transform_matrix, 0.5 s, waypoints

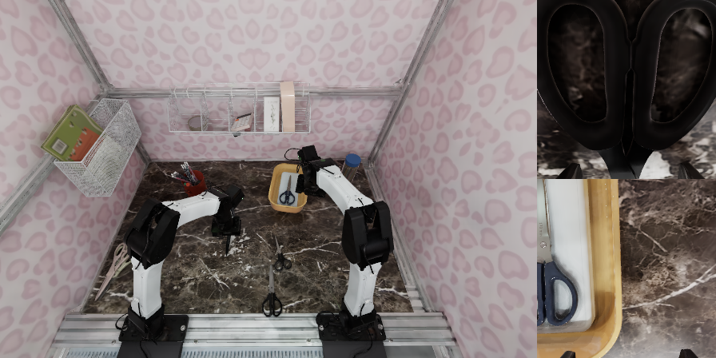R 443 -216 140, 37 -7 -93, -22 -97 -1, 56. L 319 107 14, -2 -2 -100, 3 -100 2, 55. Camera -113 -59 885, 64 1 -77, 0 -100 -1
right matrix: 0.903 -0.223 0.368 0.443 -0.211 -0.975 -0.073 -0.216 0.375 -0.012 -0.927 0.140; gripper: 0.056
left matrix: 0.999 0.028 -0.023 0.319 0.028 -0.999 -0.017 0.107 -0.024 0.016 -1.000 0.014; gripper: 0.055

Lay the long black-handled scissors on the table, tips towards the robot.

right matrix: 0.956 -0.053 0.288 0.397 -0.037 -0.997 -0.063 -0.195 0.290 0.050 -0.956 0.138; gripper: 0.057
left matrix: 0.999 0.026 -0.027 0.308 0.026 -1.000 -0.014 0.108 -0.027 0.014 -1.000 0.056; gripper: 0.057
